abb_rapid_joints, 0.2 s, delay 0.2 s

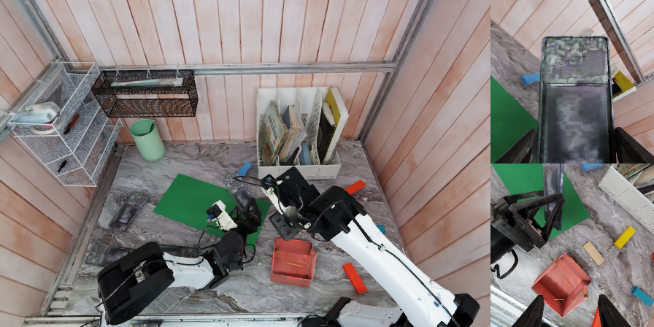R joints 35 71 82 -74 10 -1, 237 -175 263, 45 11 -89, 52 -84 16, 51. L joints -61 117 54 61 -45 -52, 344 -74 156, 96 -28 -4, -16 -63 76, 75. Camera -77 -55 889, 63 -4 -78, -9 -100 -2
T_ROB_R: MoveAbsJ [35.4,70.9,81.7,-74.3,10.4,-0.9], vmax, fine, tool0;
T_ROB_R: g_MoveTo 50.7;
T_ROB_L: MoveAbsJ [-61.1,117.5,53.9,60.6,-44.6,-51.8], vmax, fine, tool0;
T_ROB_L: g_MoveTo 75.3;

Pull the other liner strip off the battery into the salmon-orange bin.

T_ROB_R: MoveAbsJ [25.0,56.1,54.6,-64.5,1.5,-16.4], vmax, fine, tool0;
T_ROB_R: g_MoveTo 40.7;
T_ROB_L: MoveAbsJ [-54.8,106.1,62.2,11.1,-22.6,-37.9], vmax, fine, tool0;
T_ROB_L: g_MoveTo 58.3;
